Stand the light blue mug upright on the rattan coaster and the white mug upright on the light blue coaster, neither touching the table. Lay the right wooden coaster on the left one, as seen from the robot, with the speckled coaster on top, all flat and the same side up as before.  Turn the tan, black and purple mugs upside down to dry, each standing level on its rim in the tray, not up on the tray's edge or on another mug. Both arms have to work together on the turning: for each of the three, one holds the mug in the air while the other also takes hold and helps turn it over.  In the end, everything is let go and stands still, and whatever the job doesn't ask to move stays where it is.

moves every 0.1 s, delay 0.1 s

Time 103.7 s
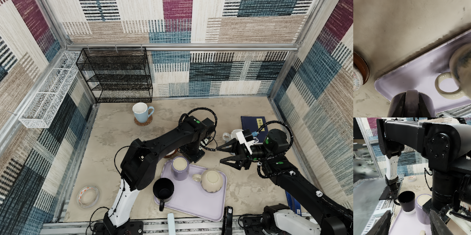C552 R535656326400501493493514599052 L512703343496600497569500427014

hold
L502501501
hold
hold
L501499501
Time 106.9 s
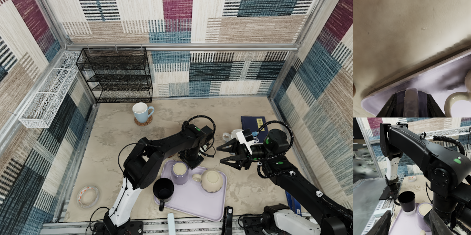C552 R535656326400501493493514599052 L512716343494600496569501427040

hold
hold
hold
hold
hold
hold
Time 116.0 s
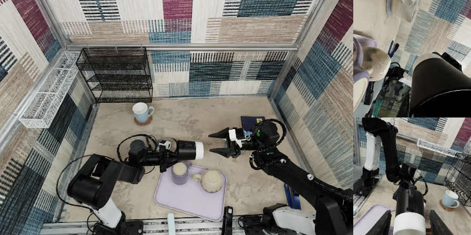C552 R528653337400500499499474597052 L503682338600503506501406535006

L500487502509499497495
L500492502505499498495
L500497502503499499495
L500500502
L500501502
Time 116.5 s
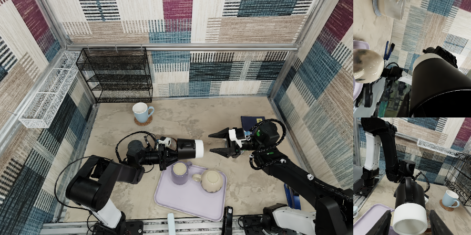C552 R528653337400500499499475597052 L503678338600499506498404526006

L500502503
L500502503
L500502502
L500502502
L500502502
L500502501
L500502501
L501502501
R489498498502500498500 L501502501
R478496496504500496500 L501502501
R469492496505500495500 L501502501
R466487500508502496500 L501502501
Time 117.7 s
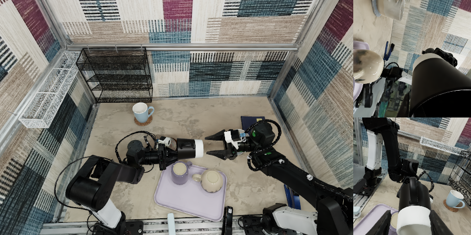C552 R521654334400504496495475597052 L503678338600499506498404526006

R466490505507504497500
R466495507505504497500
R467496509503505499500
R468493510504504500500
R480489509504504502500
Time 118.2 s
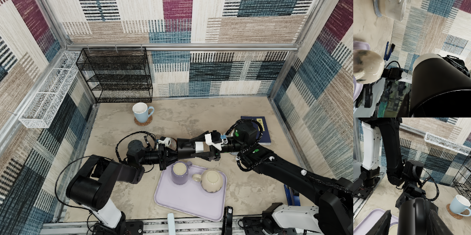C552 R507655332401510496493474596052 L503678338600500507498404527006

R490485509505504503500
R498482508506503504500
R499481506506502504500
R499481504506501504460
R499481504506501504460
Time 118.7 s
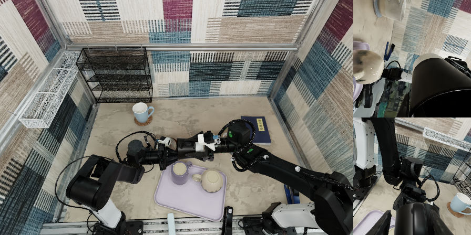C552 R505656334401511499496474596035 L503678339600500507498404527006

R499483503505500504466
R500489499504499503486
R500489499503499503487
R500489499503499503487
R500490499503499503490
R500490499503499503490
R500490499503499503490
R500490499503499502490
R500491499503499502490
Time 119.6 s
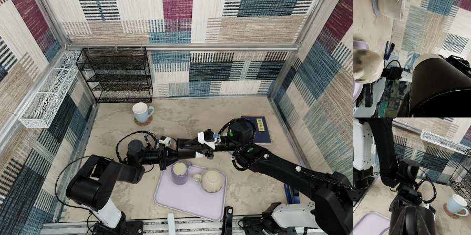C552 R505654335400510500497472596014 L503678338600499506498404526006

R500492499503499502490 L499502500
R500493499502499502490 L499503500
R500493499502499502490 L499503500
R500494499 L499503500
R500494499 L499503500
R500494499 L499503500
R500494499 L499503499
R500494499 L499503499
R500494499 L499503499
R500494499 L499503499
R500495499 L499503499
R500495499 L500504499
R500495499 L500504499
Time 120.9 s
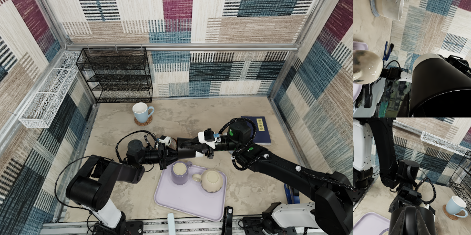C552 R505653335400509500497471596014 L503677338600499506497403526006

R500496499 L500504499
R500496499 L500504499
R500496500 L500504499
R500496500 L500504500
R500496500 L500504500
R500496500 L500504500
R500496500 L500504500
R500496500 L500504500
R500496500 L500504500
R500497500 L500504500
R500497500 L500504500498500501531
R500497500 L500504500498500501531
L500504499498500501522
R500508498 L501502498497502501500
R500508498 L501503498496502501500
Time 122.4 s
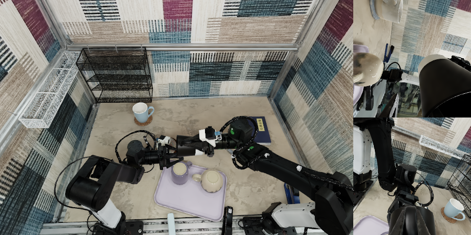C552 R504650336400506500498470595014 L503678339600499508497403523036

R500508498 L501503498496502500500
R509507495499500497490 L488503497496502500500
R519506492497501496490 L476503497496502501500
R505502475488503488490 L460504501496491503500
R489499459480506480490 L451504505495481505500
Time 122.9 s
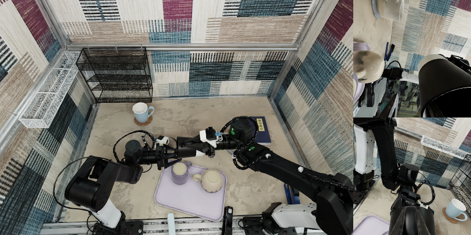C552 R506649333400508499496471596014 L497678339599500510498404526037

R477502451474508470490 L452503509495473510500
R473523455467512459490 L460494513501470514500
R487567472463520442490 L460502516499467523500
R499602483463524429490 L456518517493464531500
R512624491470523420490 L450527518488464539500
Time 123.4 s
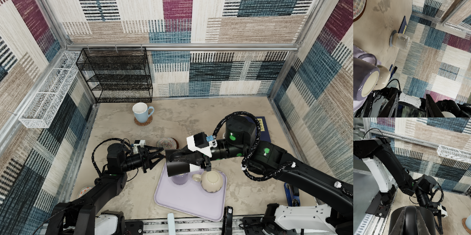C552 R494630308404526492488489599014 L479680343585521549502407536037

R523629490478519417490 L445524517488466545500
R529625493488513421490 L449510516491473544500
R534619497495508426490 L455497514495480541500
R537620504501504431490 L470485514499489533500
R538619509505501433490 L480478517502494525500
